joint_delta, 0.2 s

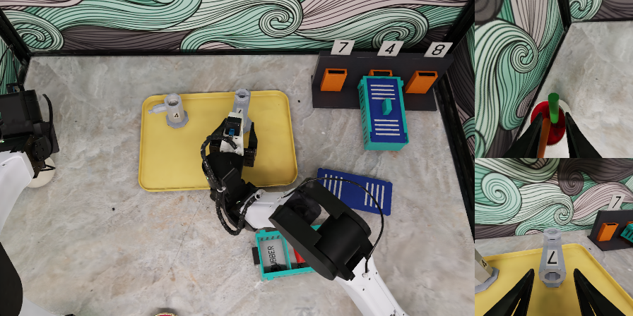R joints 46 139 75 51 56 10, 477 -5 79, 98 -17 -11, -17 -99 1, 59. L joints 11 99 65 -18 -24 1, 420 452 129, 49 50 -71, 41 -85 -33, 36. Camera 3 2 901, 43 -1 -90, 0 -100 0

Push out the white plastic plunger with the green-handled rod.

R484516527495475490501 L510518501523517509500
